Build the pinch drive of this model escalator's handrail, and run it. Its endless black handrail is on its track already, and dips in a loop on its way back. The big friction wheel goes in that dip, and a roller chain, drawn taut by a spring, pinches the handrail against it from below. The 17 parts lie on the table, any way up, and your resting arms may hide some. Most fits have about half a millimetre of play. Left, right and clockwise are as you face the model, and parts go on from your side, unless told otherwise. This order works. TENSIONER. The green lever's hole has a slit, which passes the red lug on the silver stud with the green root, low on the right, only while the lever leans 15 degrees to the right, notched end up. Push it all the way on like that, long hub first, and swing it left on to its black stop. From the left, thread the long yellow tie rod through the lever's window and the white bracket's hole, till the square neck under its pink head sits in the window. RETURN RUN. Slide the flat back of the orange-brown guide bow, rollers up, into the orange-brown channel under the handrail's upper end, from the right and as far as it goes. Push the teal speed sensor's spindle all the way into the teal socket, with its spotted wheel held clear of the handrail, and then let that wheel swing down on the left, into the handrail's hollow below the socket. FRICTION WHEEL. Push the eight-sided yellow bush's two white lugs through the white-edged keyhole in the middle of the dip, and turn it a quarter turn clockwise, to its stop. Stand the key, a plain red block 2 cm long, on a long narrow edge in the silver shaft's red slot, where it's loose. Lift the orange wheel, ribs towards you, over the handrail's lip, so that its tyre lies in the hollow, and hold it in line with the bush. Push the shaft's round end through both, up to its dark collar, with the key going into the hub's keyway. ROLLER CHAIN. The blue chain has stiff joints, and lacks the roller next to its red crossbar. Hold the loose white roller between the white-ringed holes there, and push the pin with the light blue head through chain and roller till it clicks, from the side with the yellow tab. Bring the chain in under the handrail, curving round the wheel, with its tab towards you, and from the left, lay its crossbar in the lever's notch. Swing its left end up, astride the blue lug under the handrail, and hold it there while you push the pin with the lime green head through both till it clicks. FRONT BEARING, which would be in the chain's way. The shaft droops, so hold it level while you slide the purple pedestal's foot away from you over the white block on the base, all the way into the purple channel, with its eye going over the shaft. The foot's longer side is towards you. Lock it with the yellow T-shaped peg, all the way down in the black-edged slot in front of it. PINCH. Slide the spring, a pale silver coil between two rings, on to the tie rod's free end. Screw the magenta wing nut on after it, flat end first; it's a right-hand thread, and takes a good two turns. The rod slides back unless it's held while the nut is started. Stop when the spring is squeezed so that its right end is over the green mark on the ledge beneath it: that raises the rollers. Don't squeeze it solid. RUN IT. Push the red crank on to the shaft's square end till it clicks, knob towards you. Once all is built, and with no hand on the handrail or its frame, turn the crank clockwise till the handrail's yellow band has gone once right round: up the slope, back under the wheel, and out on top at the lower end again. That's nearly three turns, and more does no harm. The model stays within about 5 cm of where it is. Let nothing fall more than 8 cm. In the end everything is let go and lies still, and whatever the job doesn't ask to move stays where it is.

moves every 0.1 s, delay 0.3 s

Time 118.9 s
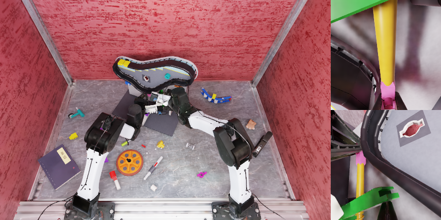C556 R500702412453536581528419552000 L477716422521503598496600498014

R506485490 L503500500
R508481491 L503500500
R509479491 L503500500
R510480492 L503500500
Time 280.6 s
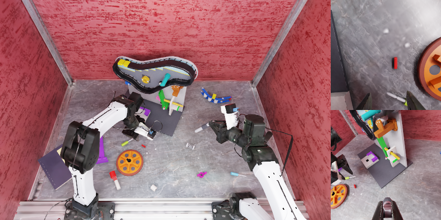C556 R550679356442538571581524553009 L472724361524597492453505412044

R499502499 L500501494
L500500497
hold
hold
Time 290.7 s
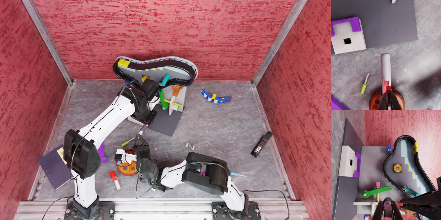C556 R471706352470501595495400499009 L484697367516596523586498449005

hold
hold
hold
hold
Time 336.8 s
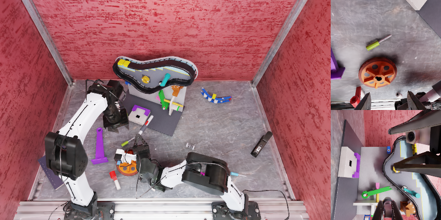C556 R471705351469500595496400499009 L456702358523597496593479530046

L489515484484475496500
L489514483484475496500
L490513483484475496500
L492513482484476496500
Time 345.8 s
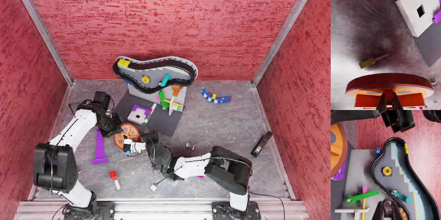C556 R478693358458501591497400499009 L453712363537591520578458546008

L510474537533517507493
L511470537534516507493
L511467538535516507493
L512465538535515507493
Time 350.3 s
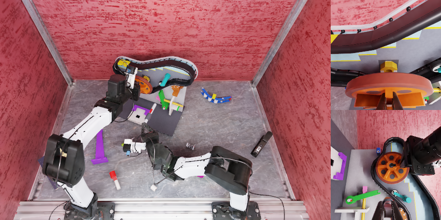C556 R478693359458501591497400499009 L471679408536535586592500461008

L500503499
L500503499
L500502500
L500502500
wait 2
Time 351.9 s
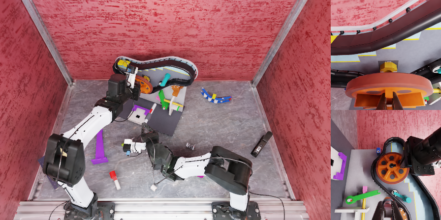C556 R478693359458501591497400499009 L471678409537535586592500461008

L507507516498501501493
R492500504 L507508514497501502493
R485499509 L505510512496500502493
R475498515 L505513510495500503493
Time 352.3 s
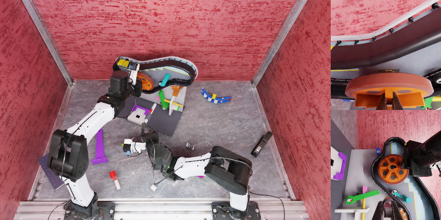C556 R478693359458501591497400499009 L473677413537534587592501461008

R468500519 L504513510496500502493
R464505522 L503514509495500503493
R462508522499499497492 L502516509494500503493
R464510522499499497492 L502518509493500504493
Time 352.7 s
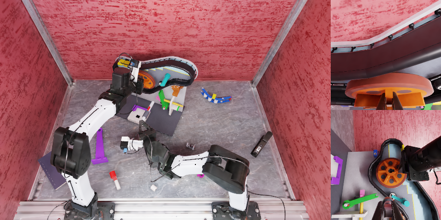C556 R474690361459499591500400498009 L475676415537536586592500460008

R467511522499499496492 L502520508493500504493
R473511521498499496492 L502521506493500504493
R477511521498500496492 L501522506493500503493
R484511520499499496492 L502521506493500503493
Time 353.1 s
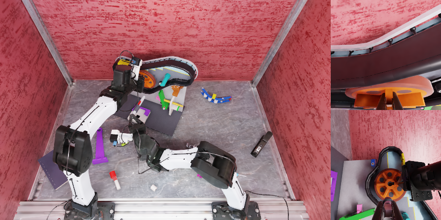C556 R463689368459497591501400498009 L475676417537539585592501460008

R488511519499499496492 L502520506494500503493
R493512516499499496492 L501519505495500503493
R495510514499499496492 L501518505496500502493
R496509512499499497492 L501517505496500502493
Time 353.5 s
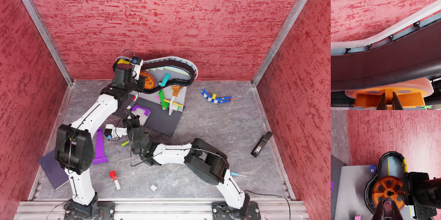C556 R458690374459498591501400498009 L475678417536543583592500460008

R496508511499499497492 L501516506497500502493
R495508508499499497492 L501515506497500502493
R495508506499499497492 L501514506
R495508505499498497492 L501513504
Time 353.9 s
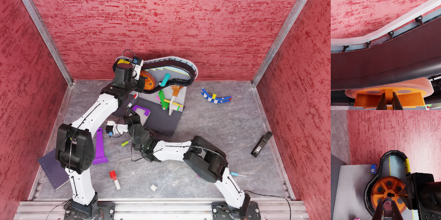C556 R458691379460498591500400498009 L475679417536545582592500460008

R495508506 L500509502
R495508507 L500502501
R496508507
R495507506
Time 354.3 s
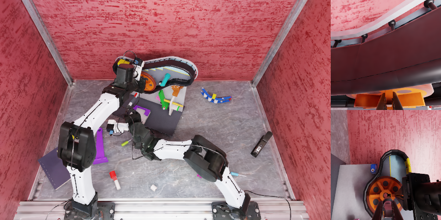C556 R459691380459499591499400498009 L476682418535547581592501460008

R495507506
R495507506
R495508506
R495508505
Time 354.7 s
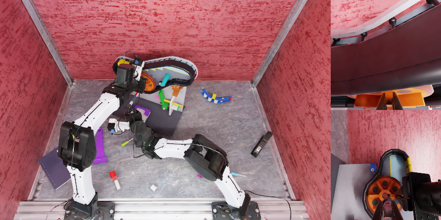C556 R460691381459499591499400499009 L476682418535547581592501460008

R494508503
R494508502
R493508502
R494508502
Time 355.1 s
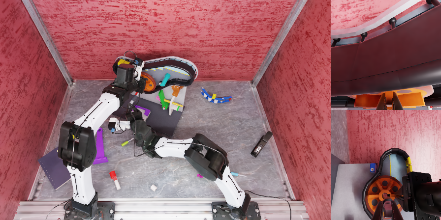C556 R460691382459499591499400499009 L476682419535547581592501460008

R495507502
R497505501
R498501500
hold
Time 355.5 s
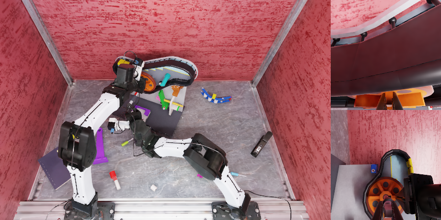C556 R459692383458500591498400499009 L476683419535547581592501460008

hold
hold
hold
R501499501
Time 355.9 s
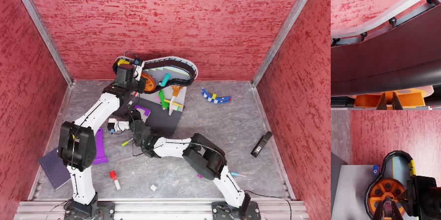C556 R458693383458501591497400499009 L476683419535547581592501460008

R502500502500499501492
R503500504
R504500505500498501492
R505500506
R504500505
R503500503
R503500502
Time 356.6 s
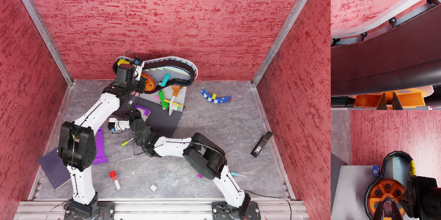C556 R459693384457501590497400499009 L476683419535547581592501460008

R503499502
R503499503
R504499503
R503499503
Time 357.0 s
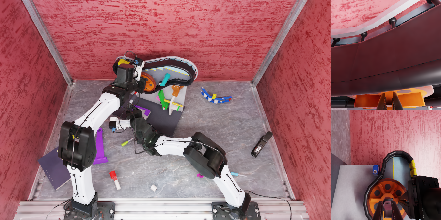C556 R459693385456501590497400499009 L476683419535547581592501460008

R503500502
R502499502
R502499502
R503500502
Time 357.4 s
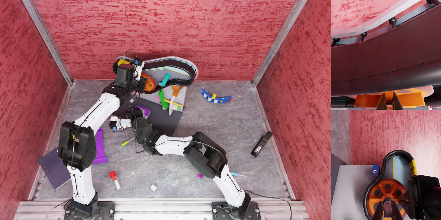C556 R460693386456501590497400499009 L476683419535547581592501460008

R503499502
R503500502
R502500502
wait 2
R501499500
R501500501
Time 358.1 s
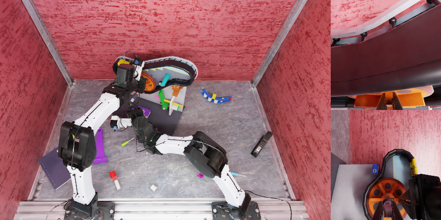C556 R460693387456501590497400499009 L476683419535547581592501460008

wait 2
R501500501
hold
R501500501
hold
R501500502
hold
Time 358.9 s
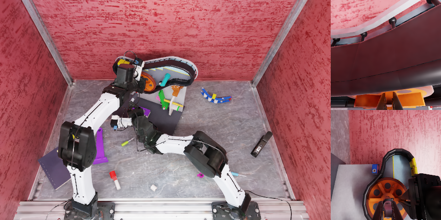C556 R460693387456500590498400499009 L476683419535547581592501460008

hold
R500501501
hold
R500501502
R500500502
R501500503
R501500503
R501500503
R501500503
R501500504
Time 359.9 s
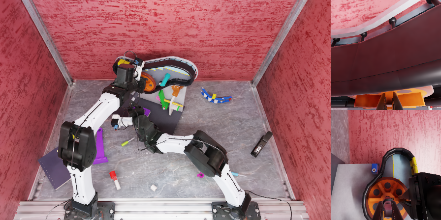C556 R461693388456500590498400499009 L476683419535547581592501460008

R501500505
R502500507
R502500508
R502500509
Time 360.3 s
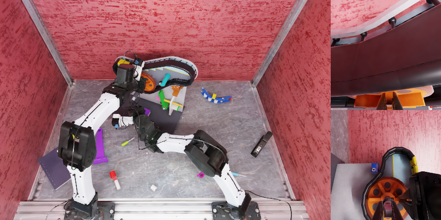C556 R462693389456500590498400499009 L476683419535547581592501460008

R502500508
R501500507
R501500506
R501500505
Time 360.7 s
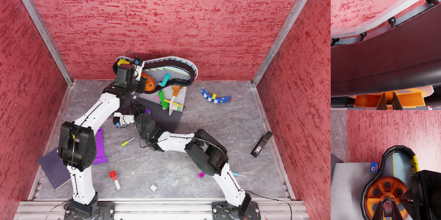C556 R463693391456500590498400499009 L476683419535547581592501460008

R501500505
R501500505
R501500506
R501500506
